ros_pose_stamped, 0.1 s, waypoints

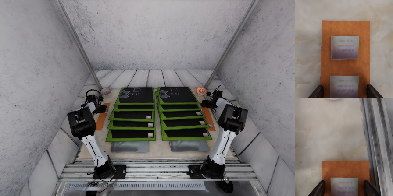R 528 -500 15, 50 -6 -86, -13 -99 0, 56. L 474 482 16, 47 0 -88, 2 -100 1, 56. Camera -59 61 801, 66 0 -75, 0 -100 -1
right_pose: {position: {x: 0.5277, y: -0.4999, z: 0.0154}, orientation: {x: 0.963, y: -0.063, z: 0.260, w: 0.015}}
right_gripper: {position: 0.0563}
left_pose: {position: {x: 0.4741, y: 0.4816, z: 0.0156}, orientation: {x: 0.970, y: 0.011, z: 0.242, w: 0.003}}
left_gripper: {position: 0.0558}

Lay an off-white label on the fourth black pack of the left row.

right_pose: {position: {x: 0.5103, y: -0.4963, z: -0.0111}, orientation: {x: 0.973, y: -0.068, z: 0.221, w: 0.006}}
right_gripper: {position: 0.0336}
left_pose: {position: {x: 0.4577, y: 0.4785, z: -0.0147}, orientation: {x: 0.977, y: 0.013, z: 0.211, w: 0.017}}
left_gripper: {position: 0.0335}
